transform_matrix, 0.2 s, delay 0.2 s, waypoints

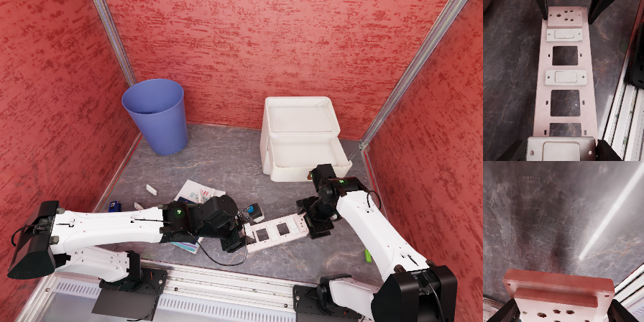R 197 -228 132, 4 17 -99, -93 -36 -10, 69. L 137 -42 173, 25 -67 -70, -93 -36 2, 56. Camera -114 -32 821, 62 4 -78, 10 -99 2
right matrix: 0.370 -0.928 0.036 0.197 -0.918 -0.359 0.167 -0.228 -0.142 -0.095 -0.985 0.132; gripper: 0.069
left matrix: 0.265 -0.932 0.246 0.137 -0.646 -0.361 -0.672 -0.042 0.716 0.019 -0.698 0.173; gripper: 0.056

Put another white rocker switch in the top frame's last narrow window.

right matrix: 0.369 -0.929 0.037 0.197 -0.918 -0.358 0.167 -0.228 -0.142 -0.095 -0.985 0.132; gripper: 0.054
left matrix: 0.270 -0.929 0.254 0.136 -0.643 -0.370 -0.670 -0.049 0.717 0.018 -0.697 0.159; gripper: 0.015
